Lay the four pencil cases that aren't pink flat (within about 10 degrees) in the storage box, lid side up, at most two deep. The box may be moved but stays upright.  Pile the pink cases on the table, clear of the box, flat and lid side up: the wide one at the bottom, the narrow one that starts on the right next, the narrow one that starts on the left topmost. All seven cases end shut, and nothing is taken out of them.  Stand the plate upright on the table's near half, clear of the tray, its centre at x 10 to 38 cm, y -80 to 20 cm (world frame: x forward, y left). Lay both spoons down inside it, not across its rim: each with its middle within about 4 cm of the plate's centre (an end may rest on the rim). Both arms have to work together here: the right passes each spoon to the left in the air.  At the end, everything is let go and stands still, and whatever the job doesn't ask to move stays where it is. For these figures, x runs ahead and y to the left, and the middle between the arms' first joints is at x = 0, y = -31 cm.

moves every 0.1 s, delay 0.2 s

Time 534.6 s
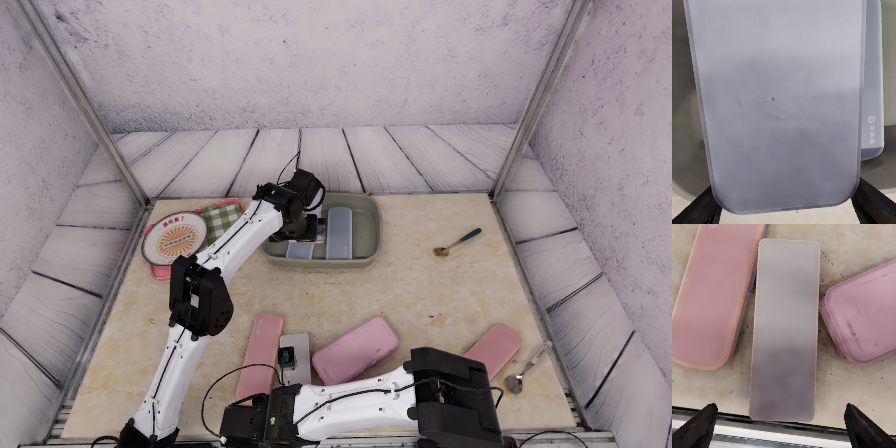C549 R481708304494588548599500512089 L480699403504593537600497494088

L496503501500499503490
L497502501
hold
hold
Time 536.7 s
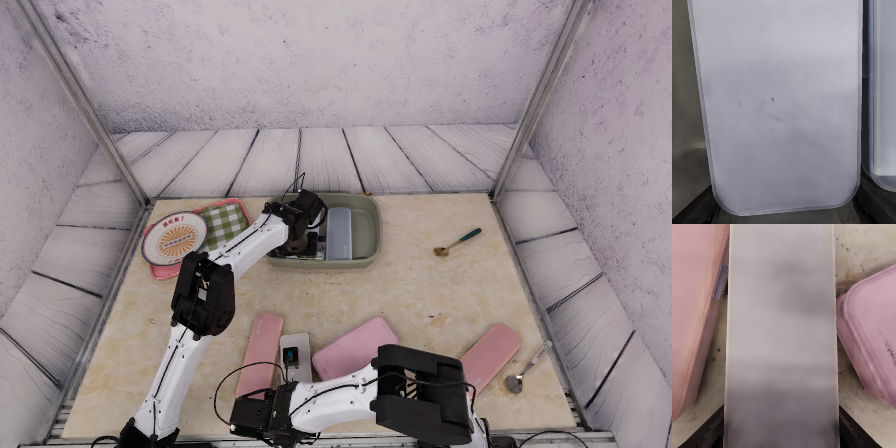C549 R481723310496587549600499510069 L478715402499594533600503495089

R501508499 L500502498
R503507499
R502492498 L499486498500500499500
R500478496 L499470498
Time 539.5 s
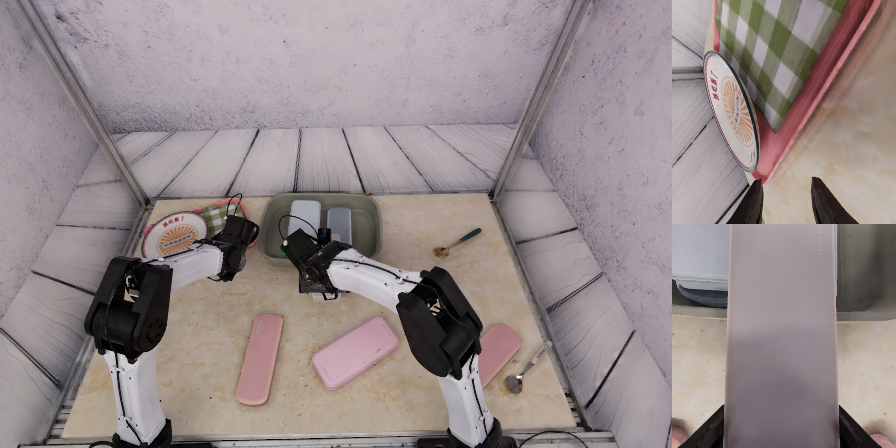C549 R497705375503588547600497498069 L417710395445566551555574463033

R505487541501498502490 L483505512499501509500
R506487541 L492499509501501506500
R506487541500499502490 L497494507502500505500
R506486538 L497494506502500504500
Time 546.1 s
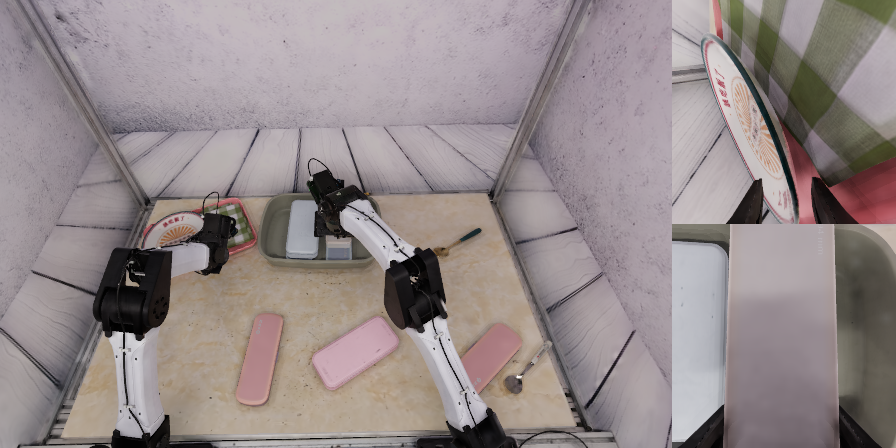C549 R505702412503588547600499496069 L400717406437560550545580461032

hold
R502505501500495500490 L500500499500500500467
R504509502500490500490 L500500499500500500467
R505516502500488500490 L500500499500500500488
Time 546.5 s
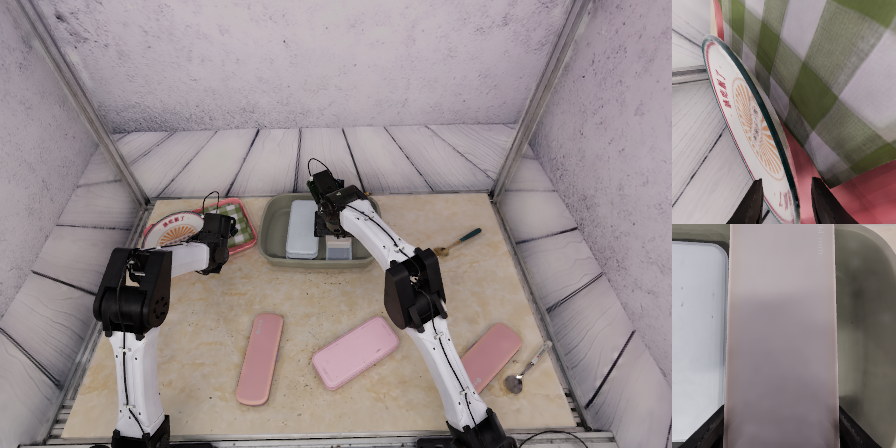C549 R505702412503588547600499497069 L400717406437560550545580461022

R504520505500488501490
R500525505500491501490 L501490499501500502500
R497529504500494502490 L500480499502500504500
R495529502500496502490 L500469499504500506497
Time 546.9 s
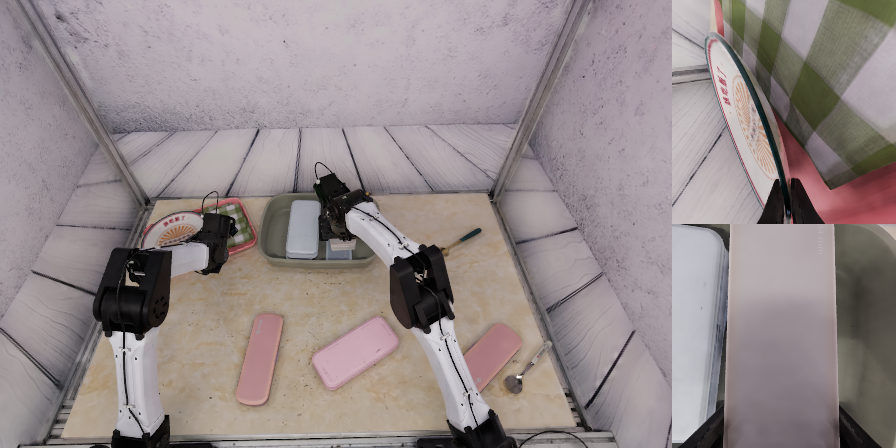C549 R507706413500588547600497504069 L400717406438560550546580461004

R496530501500497502490 L499458499506500508497
R496522501500497502522 L498447499507499509497
R497516500499497502522 L498436499509499510497
R497511500499498501520 L500431495510498509497
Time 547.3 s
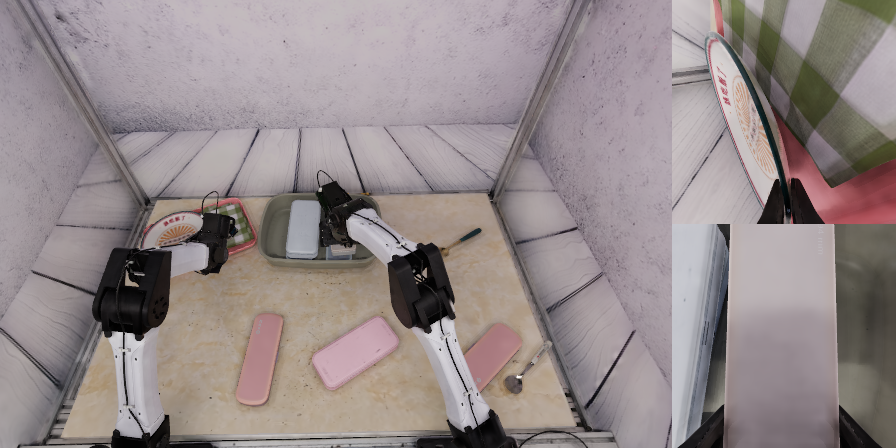C549 R507712413499588548600498507069 L400716406438560550544580459004

R498512498 L500426491512498508497
R499504497497498500500 L501436480513497507497
R500496497497498500500 L501449471513497506497
R501482495497499500500 L502462466512497505497
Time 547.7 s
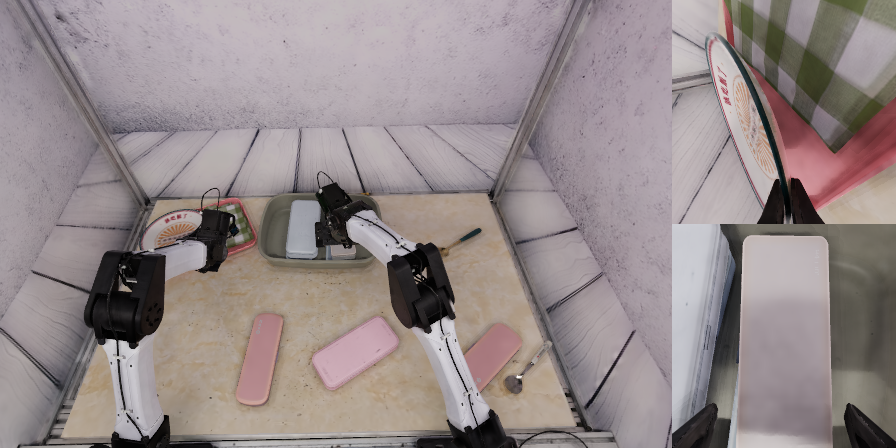C549 R506712414497587549600499507089 L402710403439560551541580455004

R502471494497499500500 L503468467513497505497
R511472484495502500500 L504466471516497504497
R520475475494505500500 L505462474518497503497
R529488467493508500500 L505460476520496502497
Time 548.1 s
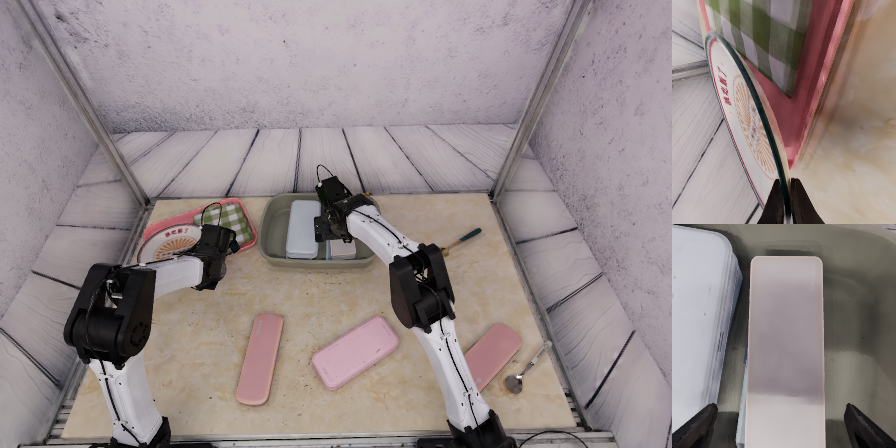C549 R506706415497587550600499508089 L405711388440563549538577448004

R535501463492510500500 L505461477520496502497
R536513463491512499500 L504465476519496502497
R534516467492512500500 L503469474518496503497
R533514469494513500500 L502471473518495503497
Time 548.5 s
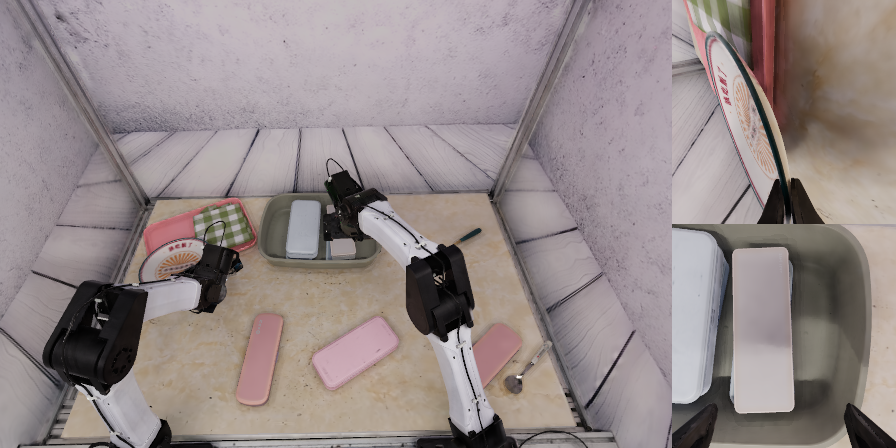C549 R513698407499588547600500503089 L408712377443564552537576447004

R534511470495513500500 L502472473518495503497
R534508470496513500500 L502473473517495502497
R534508470496513500500 L502476472516495502497
R534510469496513500500 L502479470515495502497
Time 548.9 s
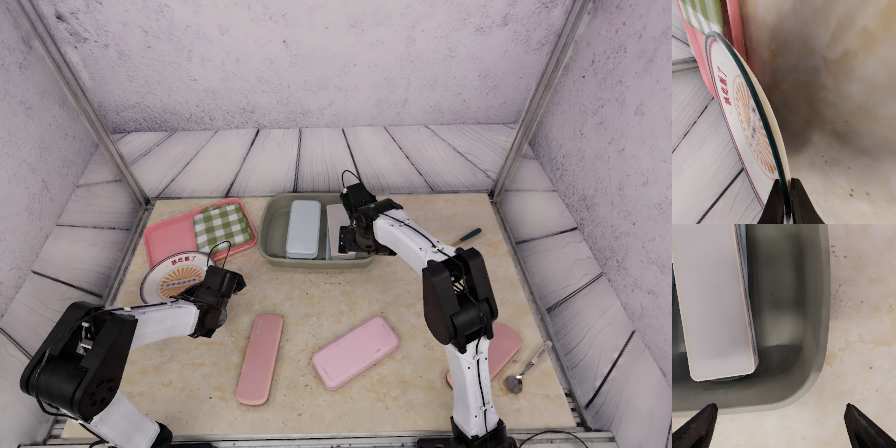C549 R524701395504592540600499491089 L413713363446563555536577447004

R535511469495513500500 L500480468514495503497
R535511468495513500500 L499481468513495504497
R535511468495513500500 L497482468513494504497
R534511466494513500500 L495482473513494504497
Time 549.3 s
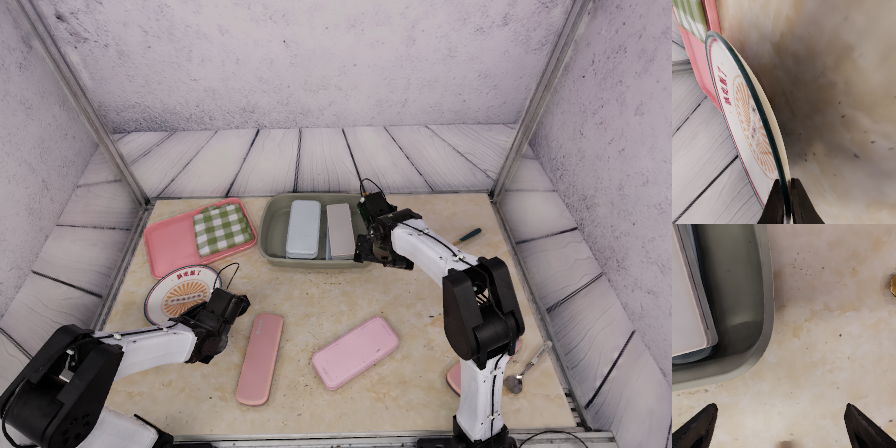C549 R535701386508593537598500479089 L418714352450564558536576446004

R533512466494513500500 L493482477513493505497
R533513465493513501500 L489480488513493505497
R534514464493512501500 L488478496513493506497
R533513463493512501500 L487478502513493506497
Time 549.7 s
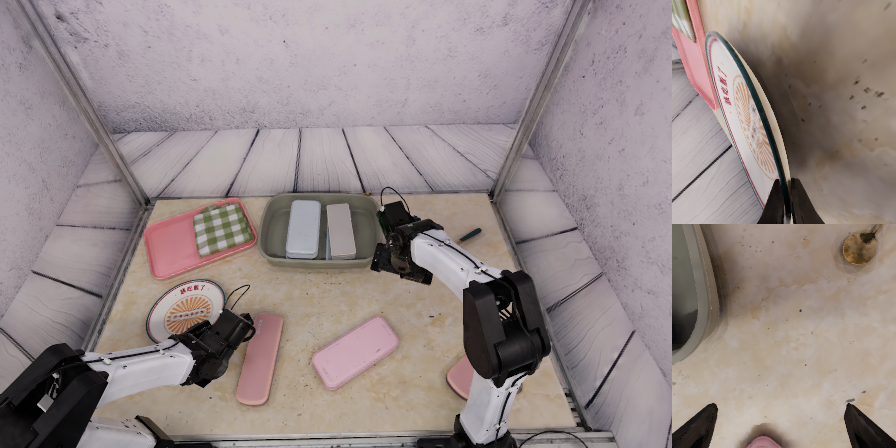C549 R545701377511594533594501467089 L421716342452565558536575445004

R531513462492511502500 L487478503513494507497
R530513462492511503500 L487478504513494507497
R530514461491511503500 L488478505512495507497
R529515459491511503500 L488479505511495507497
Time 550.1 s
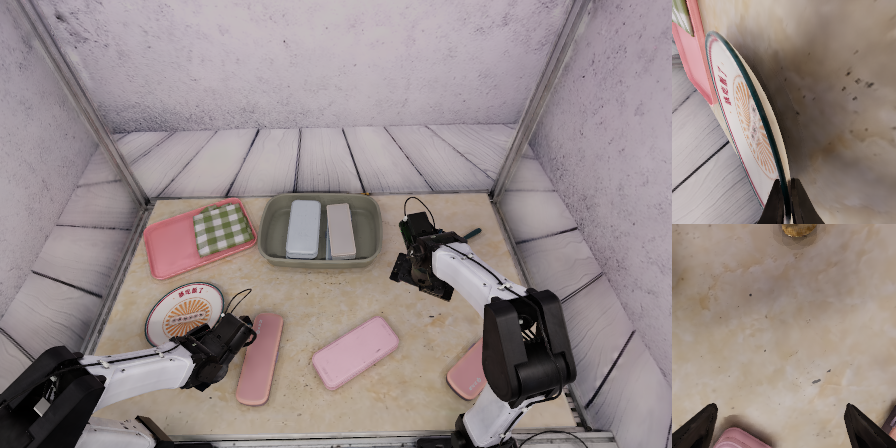C549 R556702368514595529590501456089 L421716340451565558538576447004

R528516458490511503500 L490482505510496507497
R528516457490511504500 L491486503507497507497
R528515457490510504500 L492490502505498507497
R527515457490510505500 L494492502504498505497
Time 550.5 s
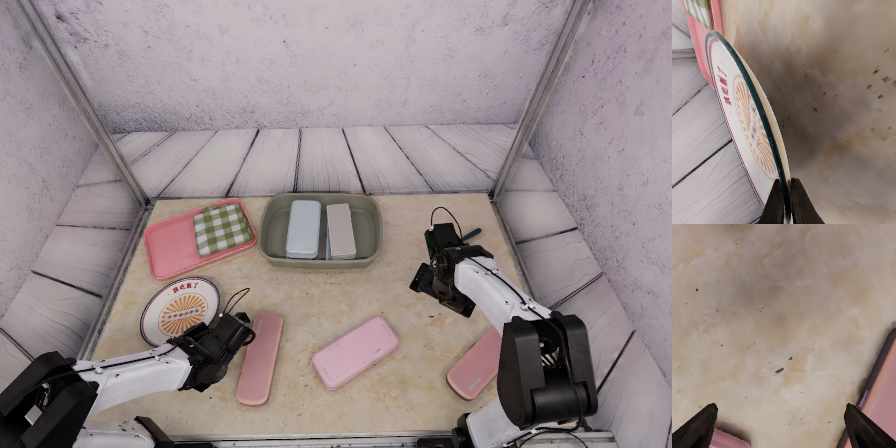C549 R567703359515596525583501445089 L419712341449561561538580453004

R525515456490509505500 L495495501502499504497
R525515456490508505500 L498497501
R522516458489507505500
R513514467490504505500
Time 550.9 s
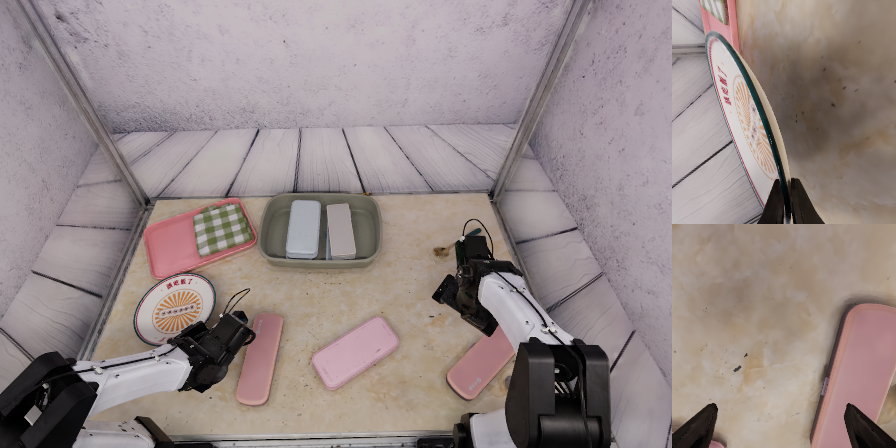C549 R578704349516597521575502433089 L418710341445556562535583457004

R509514470491502505500
R507514472491502505500
R508513471492502505500
R505512475492502505500
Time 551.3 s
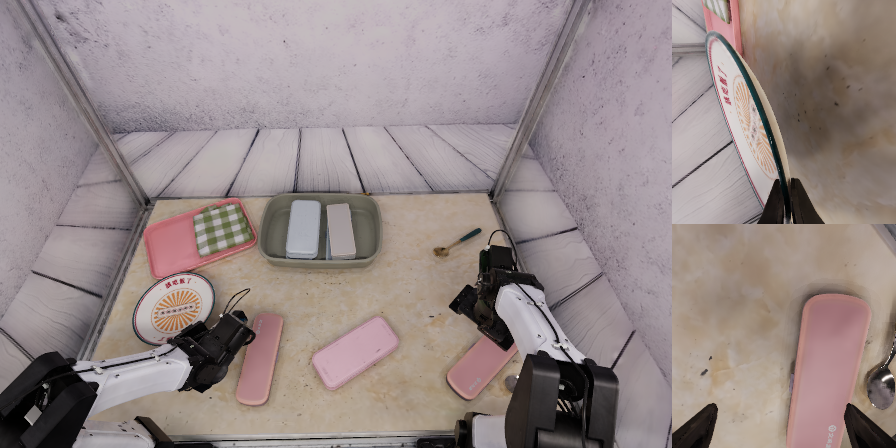C549 R586705342515597517569502428089 L417710342444555562535583457004

R500512479492500505500
R498512481492500505500
R498513481492500505500
R499513480492500505500
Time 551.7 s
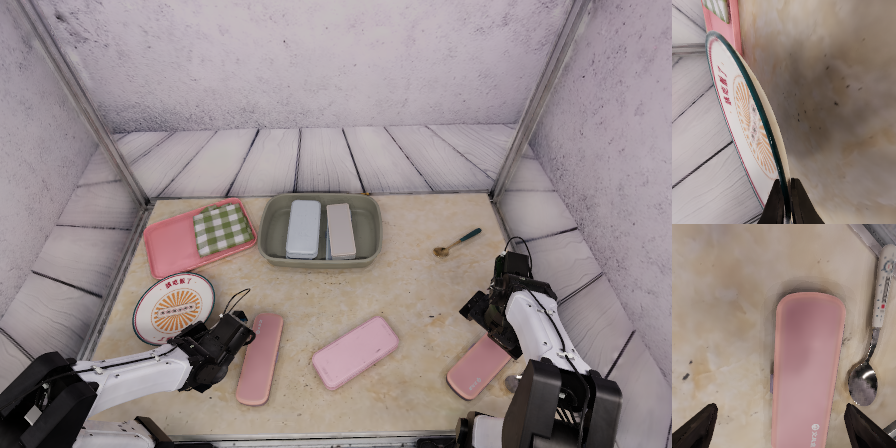C549 R590705338515598515566502425089 L417710341444555562535583457004

R499512479493500505500
R498511480493500505500
R497511481493500505500
R495511484493500505500
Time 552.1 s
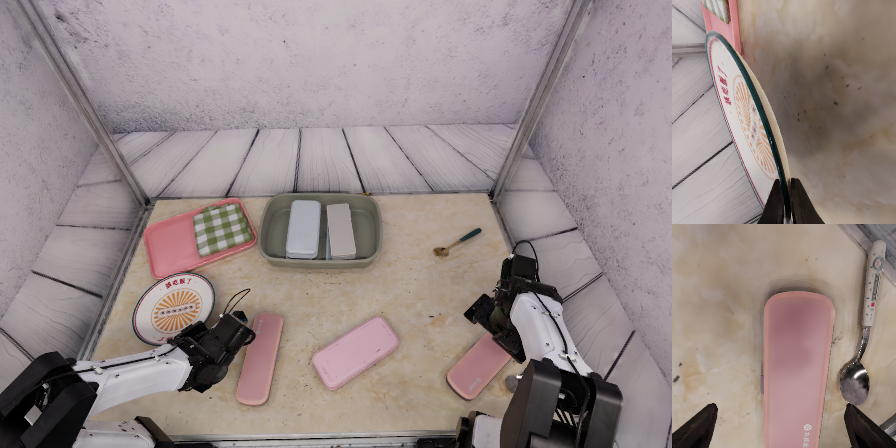C549 R592706336515598514565501424089 L417710341444555562534583457004

R493512485493499505500
R492512486493499505500
R492512487493499505500
R492511487493499505500
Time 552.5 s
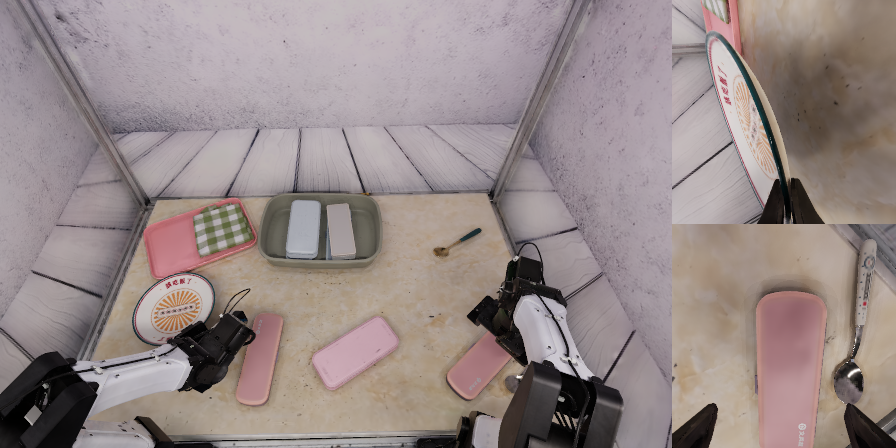C549 R593705335515598514564501423089 L417710341444555562534583457004

R493511487493499504500
R494510489494499504500
R495508492496500503500
R497505496497500502500
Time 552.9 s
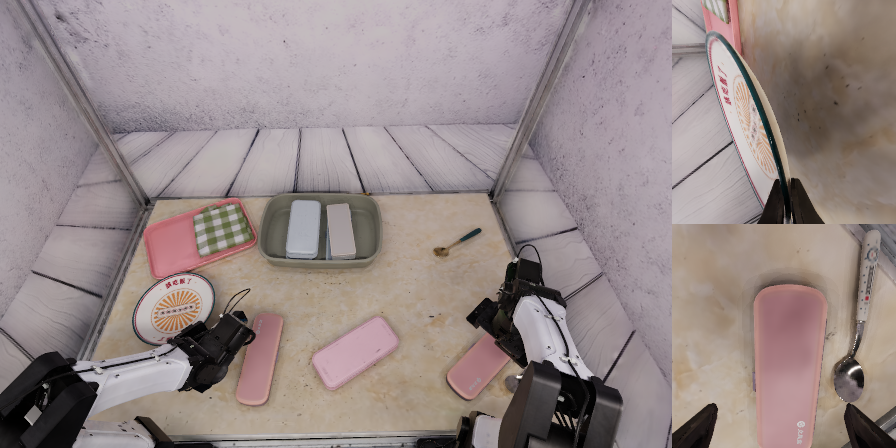C549 R592707334513598512564501423089 L417710341444555562534583457004

R499502498
hold
hold
hold
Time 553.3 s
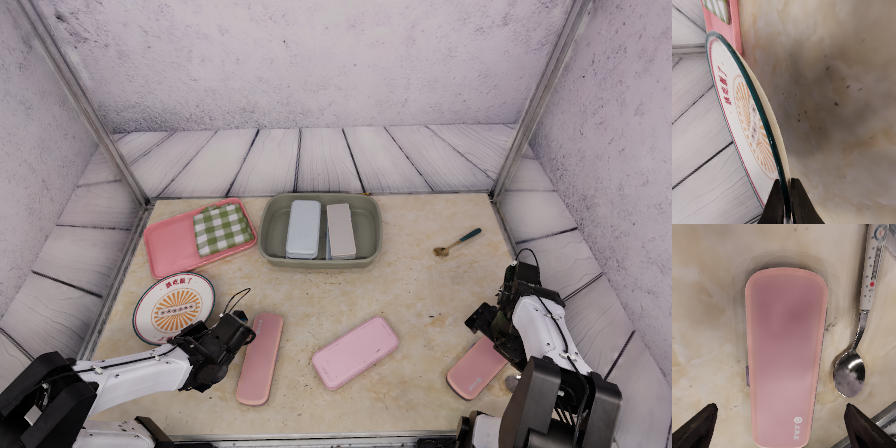C549 R591708332511599508565499424089 L417710342444555562534583457004

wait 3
R504507505 L500506500
R508515508501501500500 L500510500
R509525509 L500518500
R509530509 L500523499
R506526509 L499522498
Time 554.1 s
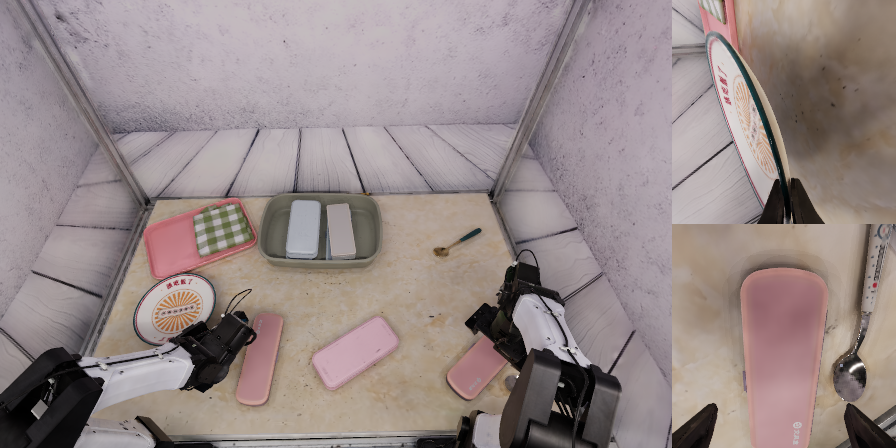C549 R592711332510599506564499423089 L418711342444555562534583456004

R505520510503500498500 L499518497
R503521508504500498500 L500516499503500497497
R501526504503500498500 L500519499503500497497
R500521502502500499460 L499516498502499498523
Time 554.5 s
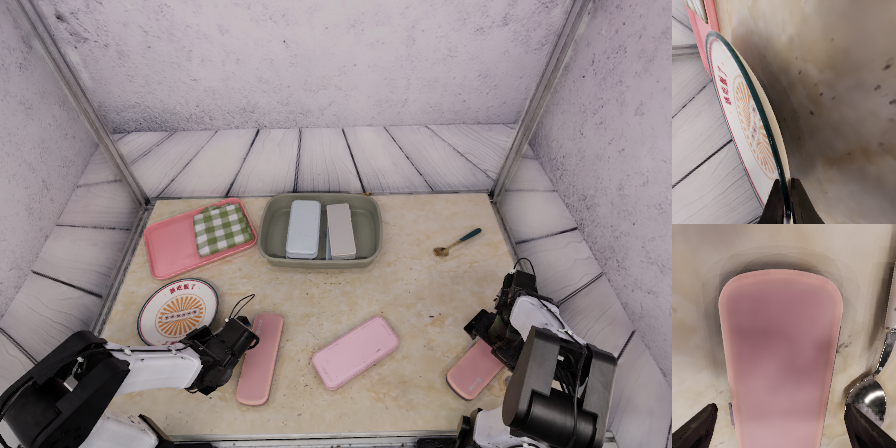C549 R594719333509599505564498423089 L418717342444556561533583455004

R502511504503500499460 L498510497502499498523
R504502507504500498460 L499505497502500497516
R504500507504500498460 L499509493498501497500
R504500507504500498460 L499512491496501497500
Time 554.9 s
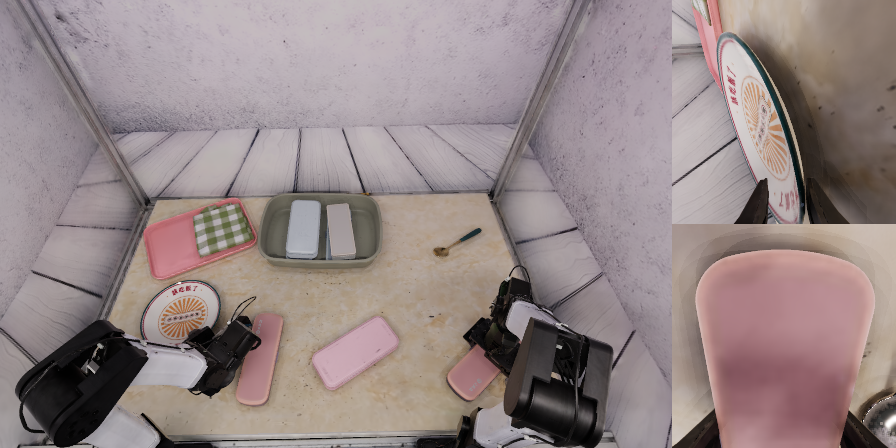C549 R593725332509600505564498423074 L418719343443552563533585460025

R503500507504500498490 L498512490495501498500
R503500507504500498490 L498511491495501498500
R503500507504500498490 L499510492495501498500
R502486505503500498490 L504504490496501497500
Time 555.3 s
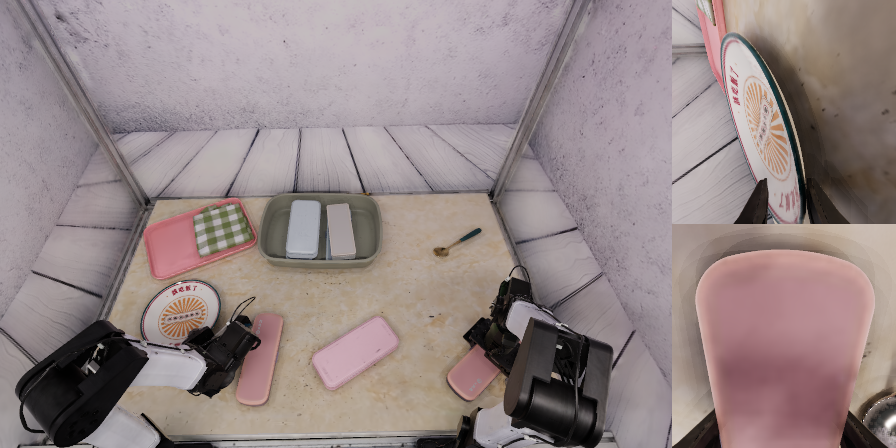C549 R593725332509600505564498423074 L417719343443551564533586461025

R501472504504500498490 L508497489497501497500
R489467502503501498490 L511491486497500498500
R477467501502502498490 L510488485
R464478496 L508482486498498500500
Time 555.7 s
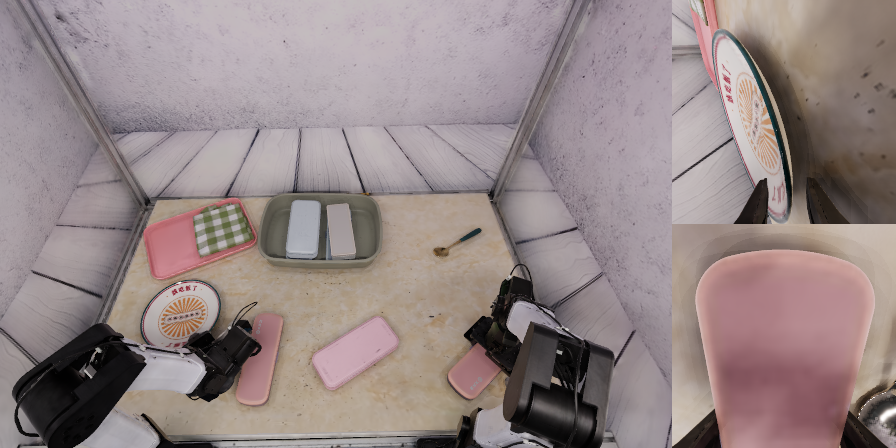C549 R593721333510599507564499423074 L419719341445553564534585459025

R459487491498505500490 L504477486498498501500
R460490489498507499490 L505478486499497494540
R461491488498509498490 L509481487501497487540
R462493486497509498490 L513489485501496481540
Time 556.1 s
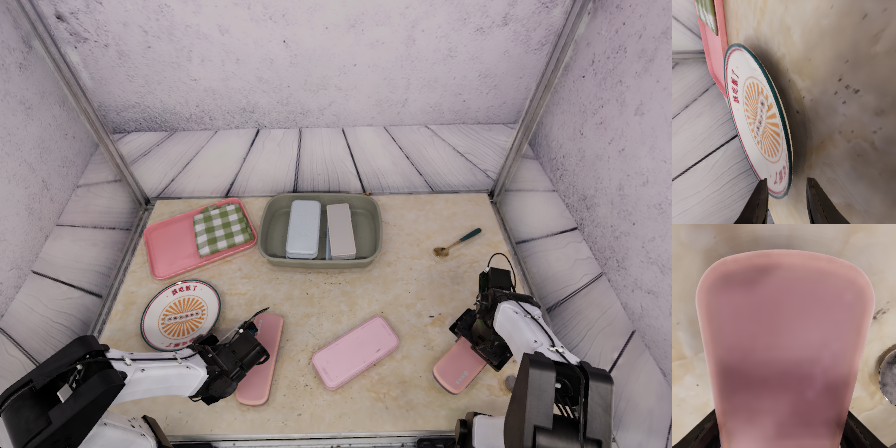C549 R583715334509599510566502425074 L423715338447555565536584459025

R463494486498510498490 L518495485500496477525
R464493488498511498490 L521499485498495475515
R465491490499511497490 L523499486497494473500
R465490492500511497490 L525499486496493472500
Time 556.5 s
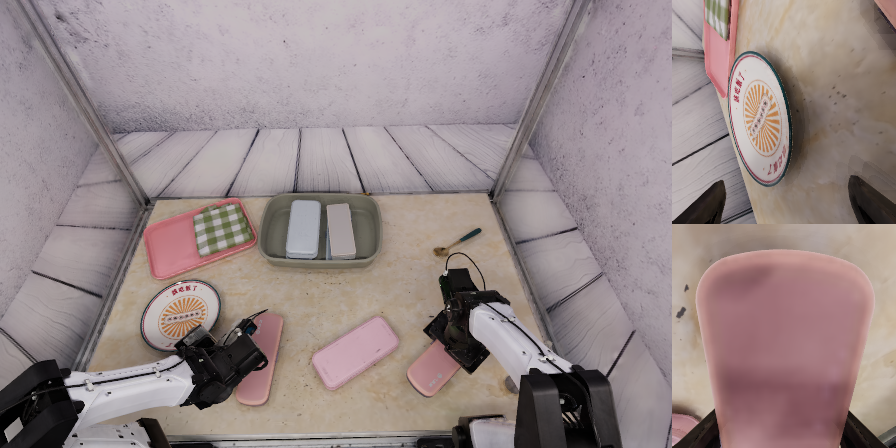C549 R566713331508599509565501424074 L428710334457561567553577464087

R465489495501511497490 L525499485495493472500
R465490495500511497490 L526499484493492472500
R465490495500510496490 L527498484492491473500
R464490495500510496490 L528498484490490474500
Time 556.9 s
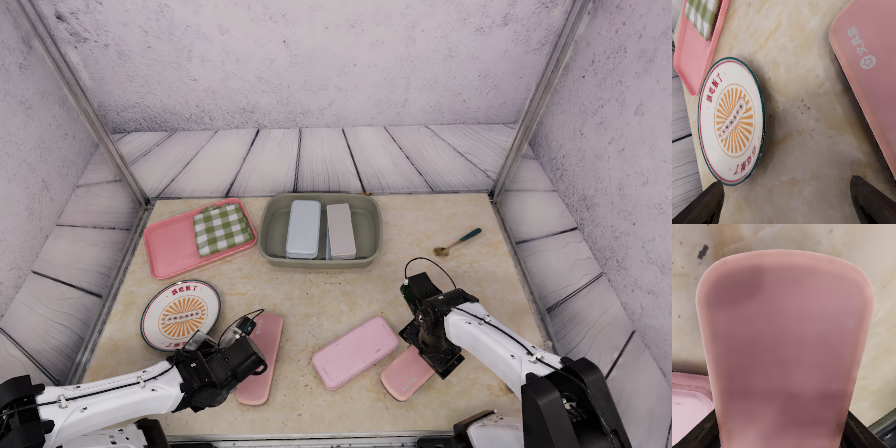C549 R552712328508599508563501422074 L435710331472571565574559467088

R464490495501510496490 L529498484489489474500
R468491495501510496490 L528497483487488476500
R473491496501509496490 L525497484487489479500
R481492497501508496490 L522497486488490483500
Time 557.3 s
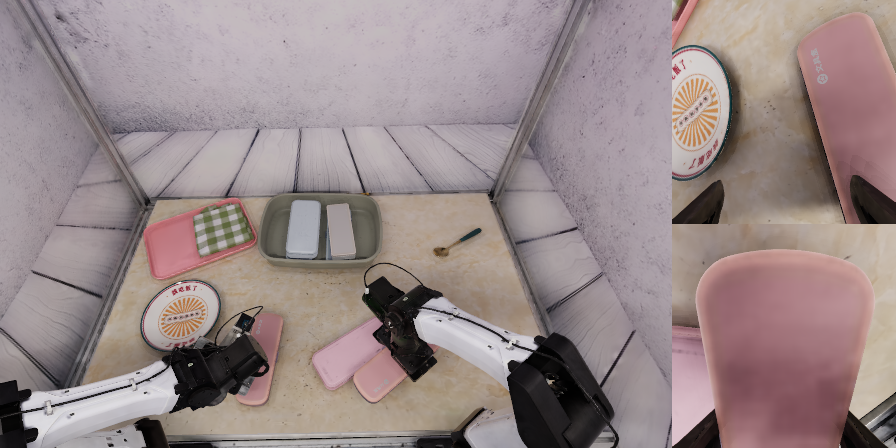C549 R538710326508599507561501420074 L443709327485580558589536472088

R486493497501507496490 L519499485488491486500
R490494497501506496490 L517499486488492488500
R492494498501505496490 L516499487489492490500
R494494499501504496490 L514498489490493492500
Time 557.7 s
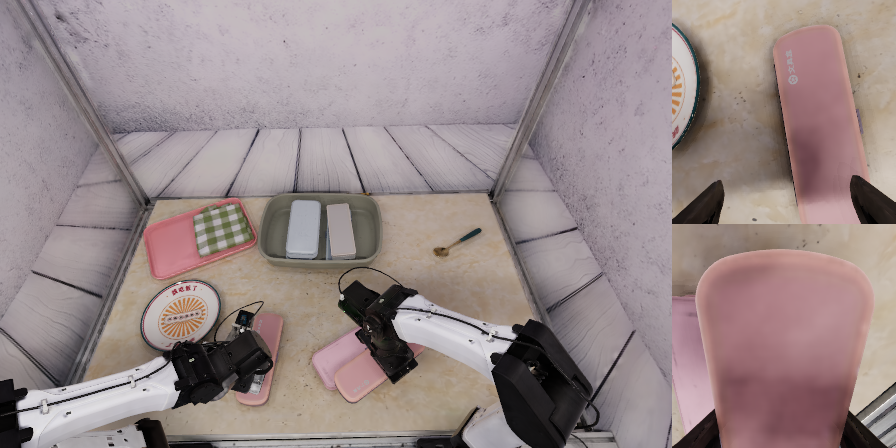C549 R529709325508599507557501418074 L450709324495587549596517479088

R498495499500503496490 L510499491492496495500
R502496499500502496490 L508498492493496495500
R504496499500502496490 L508498492493496496500
R504496499500501496490 L510497492493496496500
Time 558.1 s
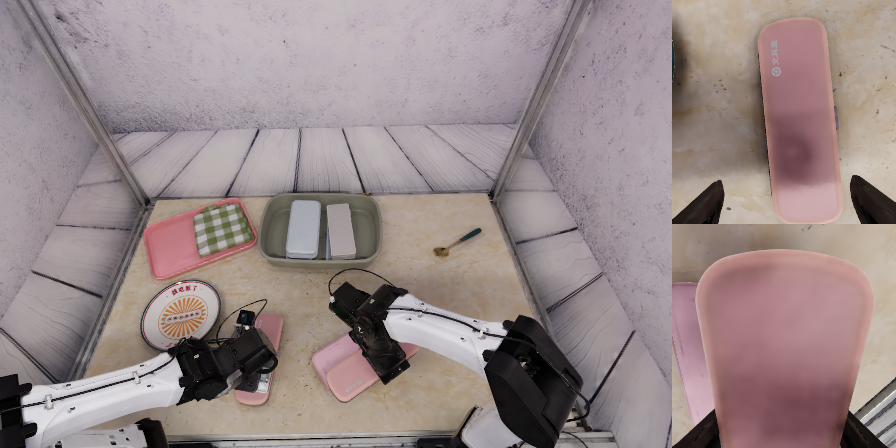C549 R526708325508599507555501416074 L454709322500590543599507485088

R504496499500501496490 L511497492492496496500
R504496499501501496490 L508497494494497497500
R504497499501500496490 L504497495495499498500
R503498499501500497490 L502498496496500499500
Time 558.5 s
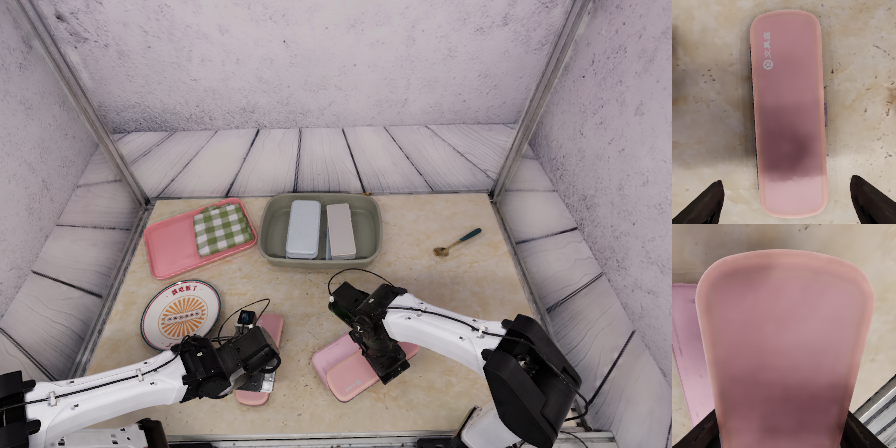C549 R526708325509599506554500416074 L456708321502592540599502490088

R502498500 L502498496497501500500
L501497497
L501497497
L501498498
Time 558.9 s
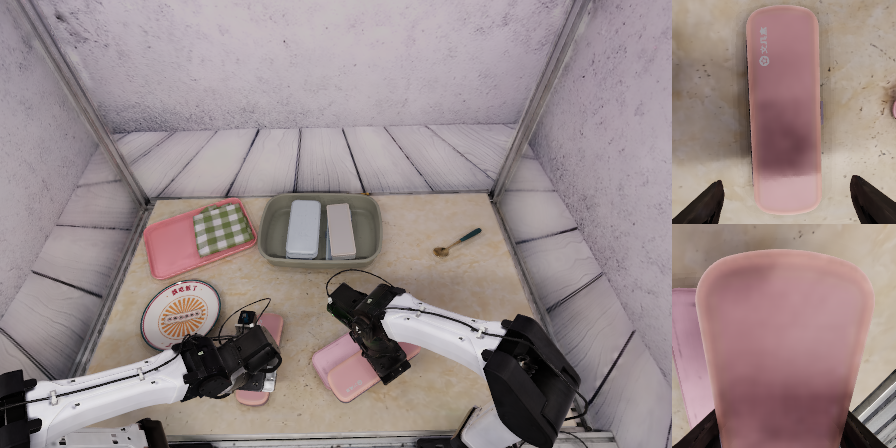C549 R527707325512599507554499416074 L457708320503592538600501491088

L501499499
hold
hold
hold
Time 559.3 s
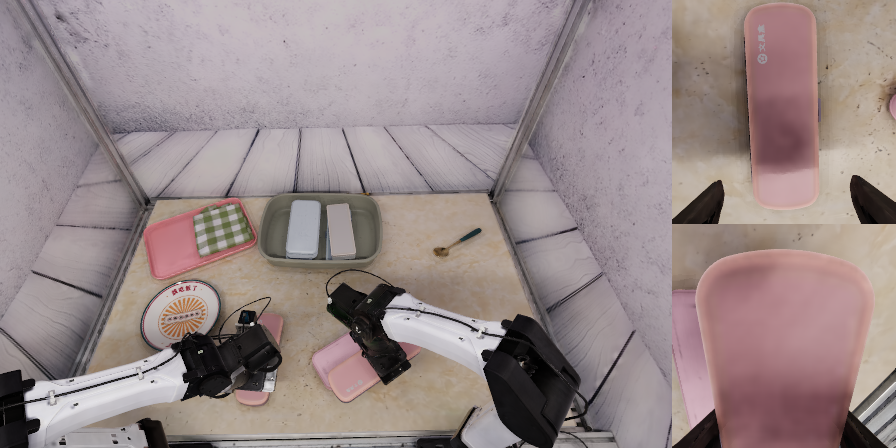C549 R527707325513599507554499416074 L457708320503593537600500490088

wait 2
R497500506
R494500512
R490502517 L500506505
R489505519 L501512509
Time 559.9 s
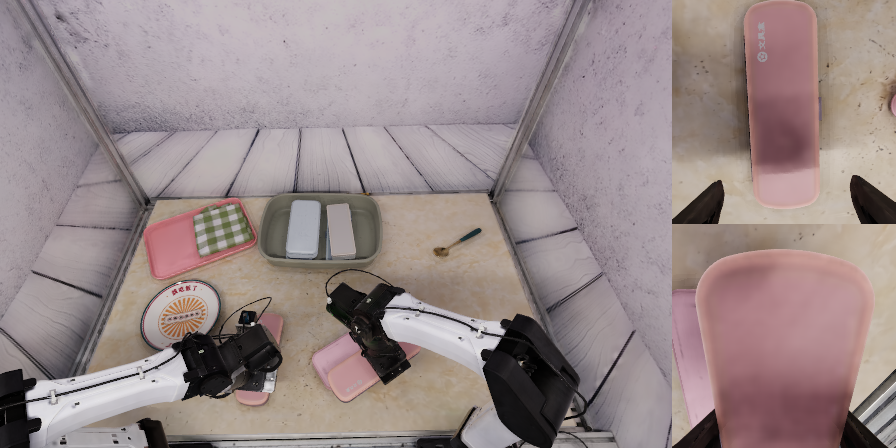C549 R526707325512599507554499416074 L457708320503593536600501490088

R488503522500501500490 L501523513
R487500525 L501531516500499499500
R484501528 L501532511
R484506527 L503528507
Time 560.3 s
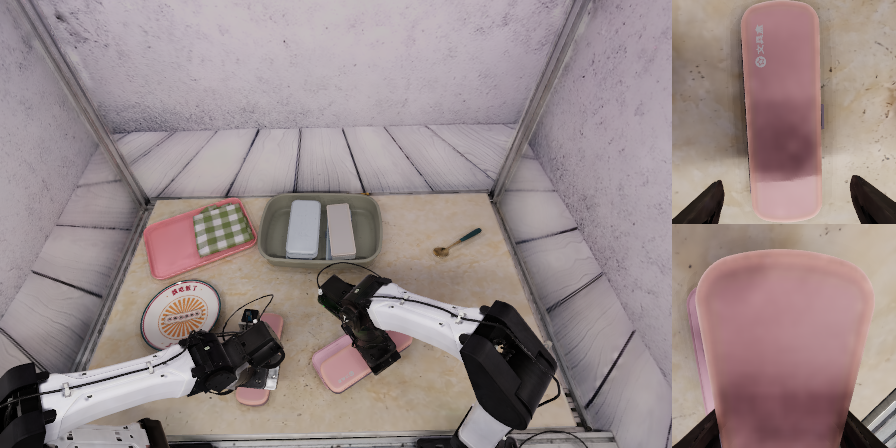C549 R522708331513599507553499415074 L457712322502594535600502490088

R492516518 L503526503502501497500
R498524509 L499529501502500497500
R504527502 L498522500501500498460
R507530499 L499512501501500498460
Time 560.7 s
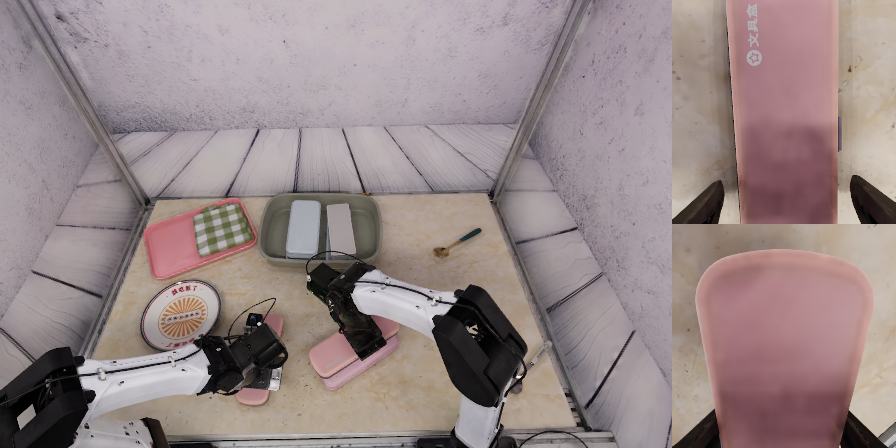C549 R516710338513599507553499415074 L457721324501594535600502491088

R506523499500500500516 L501504503502500498460
R504514502500500501517 L501504502502499498460
R503509503501500501515 L501504502502499498460
R505508501 L500504502
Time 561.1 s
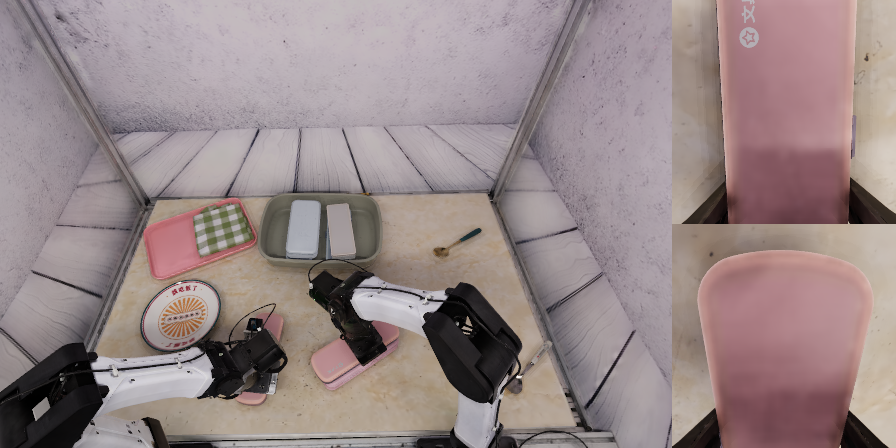C549 R517717337513599507553499415082 L456724323501594534599503490074

R506507499 L500504502
R506506499 L500504502
R505505499 L501491501
R504505499 L503477501
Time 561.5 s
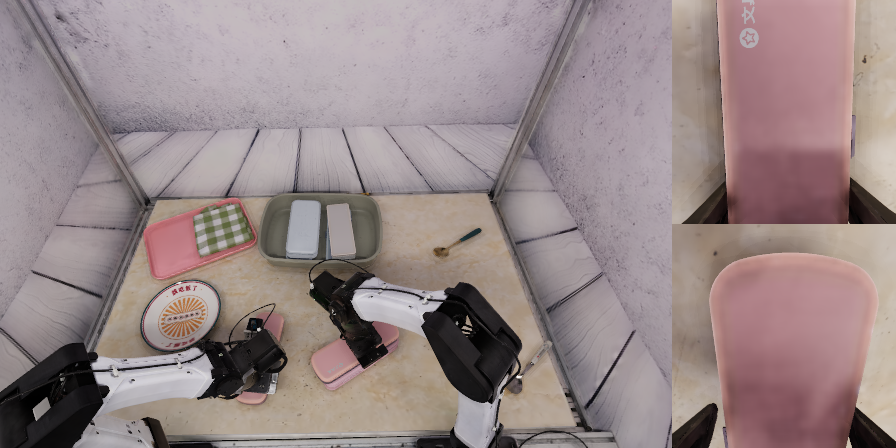C549 R517717338511599508553501415089 L457724323501594535599502490074

R502489498 L510468504501504498490
R500473498 L518460508501509498490
R507463497499500498500 L524464510500515500490
R513455497501499498500 L526471510499520502490
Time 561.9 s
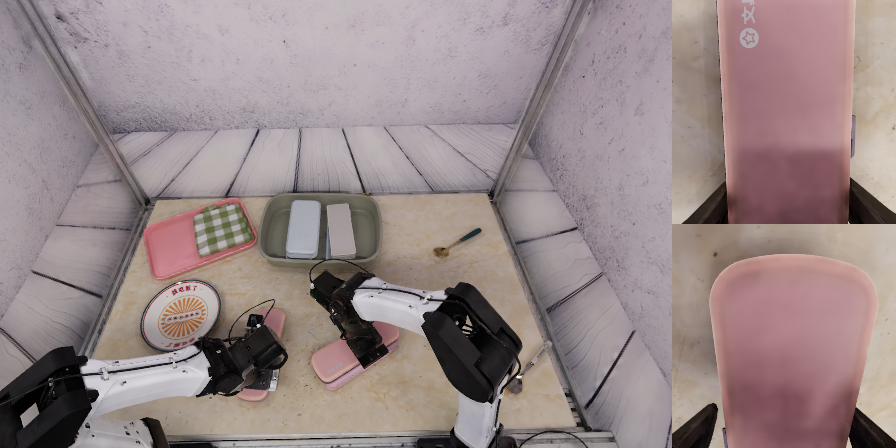C549 R517717338512599507553500415089 L459719325504593536599500489074

R528465494502499497460 L527476510498523504490
R540477491503499495460 L527480510498524504490
R547489489503498494468 L529481511498525504490
R549495488503497493488 L530482512498526503490
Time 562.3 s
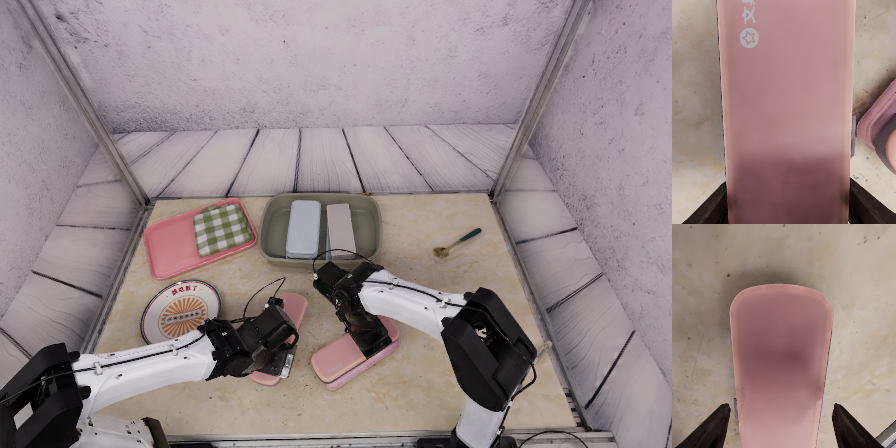C549 R521708338513599509553500415061 L469710330512592536596499471074

R546496491504497493494 L533484512498527502490
R543495494505497494500 L534487512499528502490
R542495496506496495500 L535490512499528502490
R542496497506496495500 L536492513499529501490
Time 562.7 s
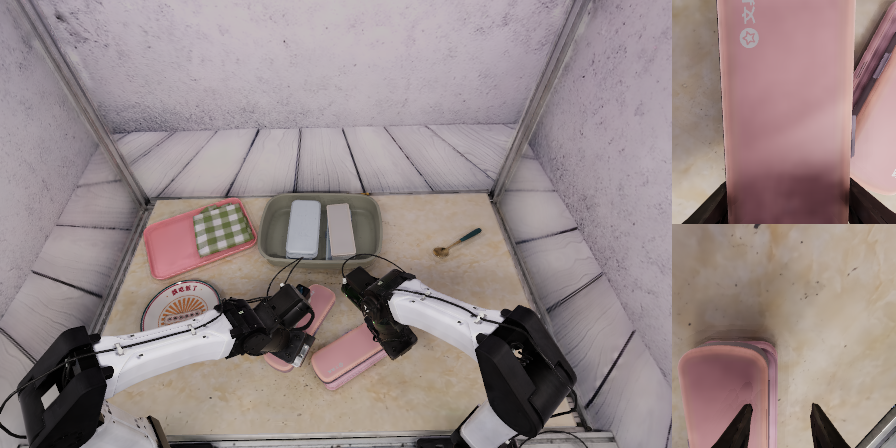C549 R537708334521597510553497415040 L480705335519593532586500449074

R542496497506496495500 L535493513499528501490
R541496498507495494500 L535494513499528500490
R541497498507495494500 L531494510499525500490
R541497498507495494500 L526495508499522500490
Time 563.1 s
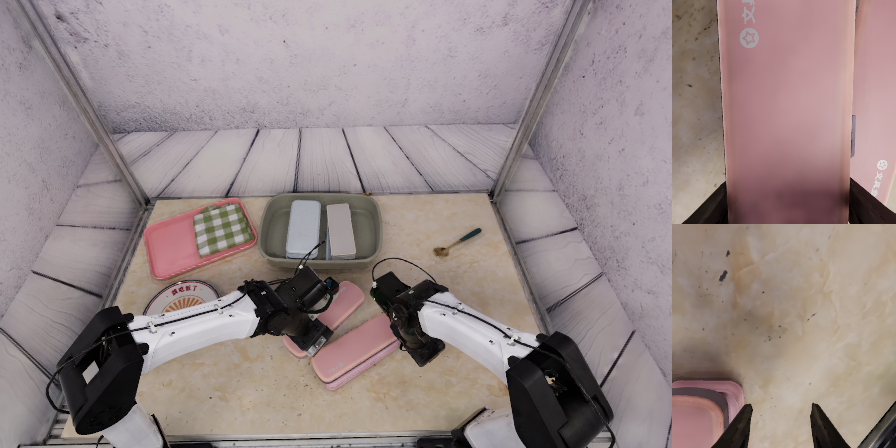C549 R552708331526596513553497416040 L491704341525593526570501428074

R542497498506495494500 L515495502499515500490
R541497499506494494500 L507495499499510500490
R541497499506494494500 L501495497498505500490
R541497500506493493500 L501495498498503500490
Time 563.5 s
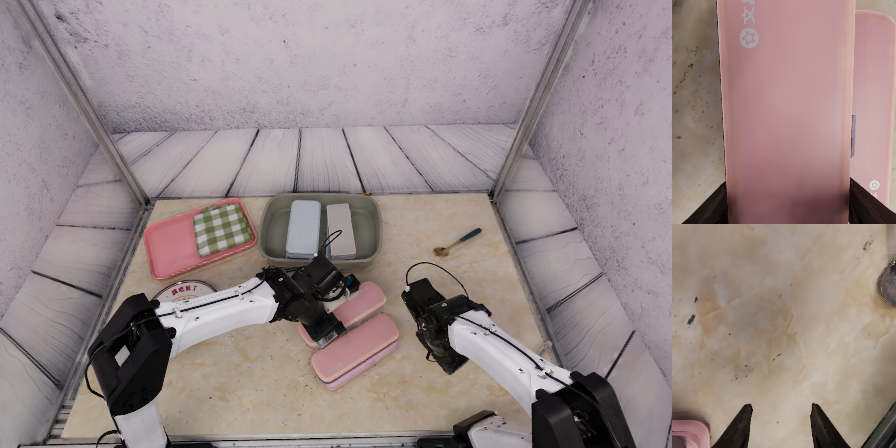C549 R564709329530594517554498416039 L499704344529593521556501417074

R541497500506493493500 L501495499
R541497501506492493500 L502495500
R541497502507492493500 L502496500
R540496503507491493500 L501498499
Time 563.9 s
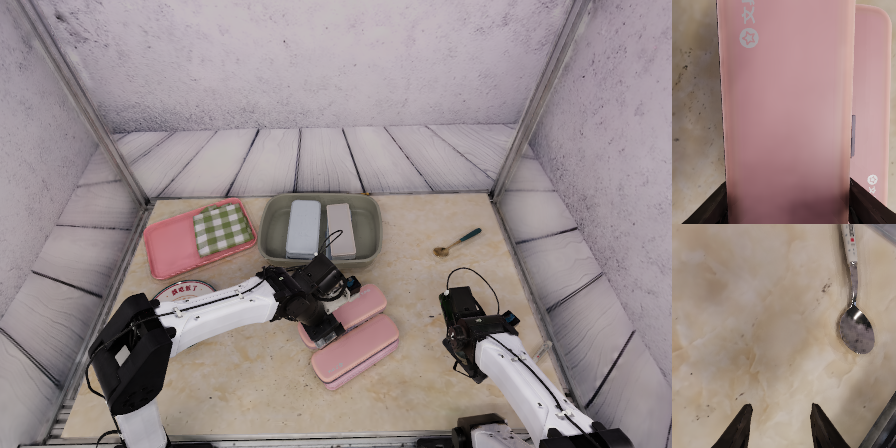C549 R581710325536591520554497416039 L499704344530594519553501415074

R539496505507490493500
R535496508507489494500
R523496512507489496500
R519494514508488497500
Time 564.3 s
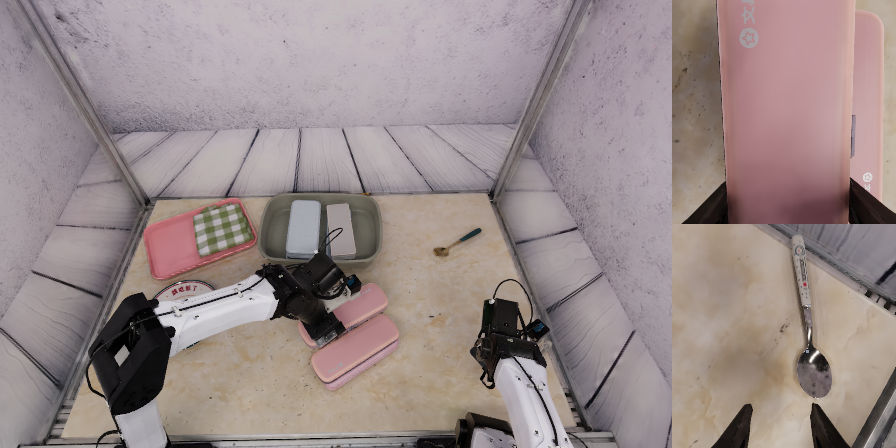C549 R596711321542588522553496415039 L499703344530594518552500415074

R518493514508490497500
R519493513509492497500
R515493514509492497500
R509494515508492498500
